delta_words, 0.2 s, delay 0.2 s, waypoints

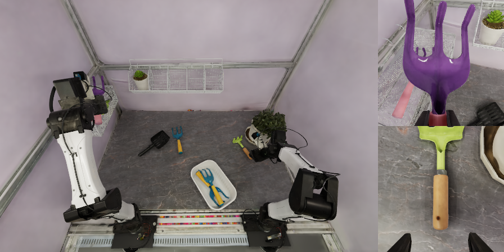R 379 790 447, -19 87 45, 92 0 40, 58. L -374 411 464, -30 49 82, 95 7 31, 18. Camera 868, 0 77 64, 100 0 0

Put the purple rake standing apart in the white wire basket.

R right 0 tipaway 0 open 1 L left 43 up 27 away 45 tipaway 5 cw 8 tipleft 2 close 18
